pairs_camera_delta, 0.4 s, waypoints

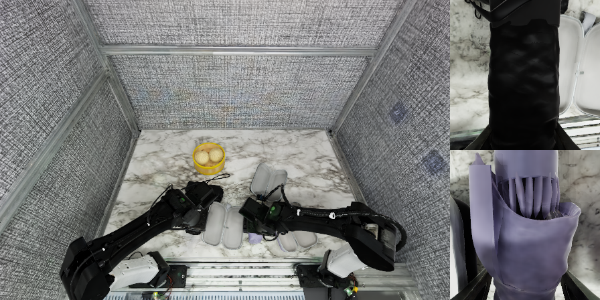R 123 318 845, -13 45 88, 99 14 7, 74. L -110 269 769, 3 47 88, 99 13 -10, 52. Camera 877, 0 -64 -77

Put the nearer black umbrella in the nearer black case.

R: grip=-36 | L: position x=+0 y=+0 z=+0 rotation rx=+0.1 ry=-0.1 rz=+0.0 grip=-13
